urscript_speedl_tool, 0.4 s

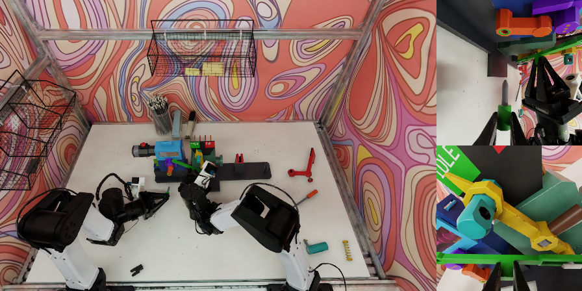R -98 772 516, -19 18 96, 77 63 3, 13. L -195 814 435, 82 23 53, 27 -96 0, 13. Camera 880, 0 77 64, 100 0 0

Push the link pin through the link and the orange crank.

speedl(in_tool([-0.012, 0.002, 0.000, -0.07, 0.02, -0.26]), a=5) # right
rq_move(255) # right
speedl(in_tool([0.000, 0.000, 0.000, 0.00, 0.00, 0.00]), a=5) # left
rq_move(255) # left
